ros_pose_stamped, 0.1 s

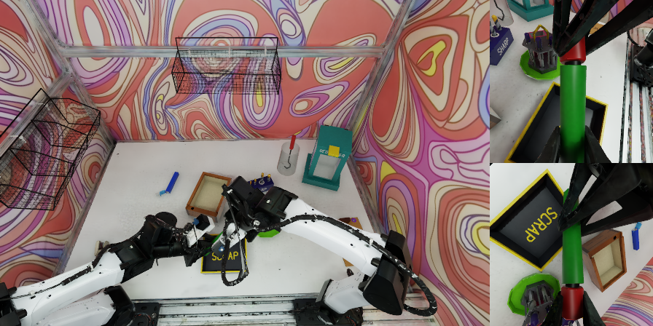R 199 -25 191, 23 39 -89, 58 68 45, 20. L 169 38 140, 25 -83 -50, -92 -36 14, 20. Camera -124 -49 874, 64 -2 -77, -3 -100 0
right_pose: {position: {x: 0.1987, y: -0.0246, z: 0.1905}, orientation: {x: 0.326, y: 0.916, z: 0.229, w: 0.045}}
right_gripper: {position: 0.0196}
left_pose: {position: {x: 0.1691, y: 0.0381, z: 0.1396}, orientation: {x: 0.732, y: -0.461, z: 0.378, w: 0.331}}
left_gripper: {position: 0.0200}

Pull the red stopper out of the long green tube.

right_pose: {position: {x: 0.2099, y: -0.0743, z: 0.1960}, orientation: {x: 0.386, y: 0.890, z: 0.237, w: 0.044}}
right_gripper: {position: 0.0000}
left_pose: {position: {x: 0.1671, y: 0.0410, z: 0.1338}, orientation: {x: 0.739, y: -0.461, z: 0.365, w: 0.329}}
left_gripper: {position: 0.0000}
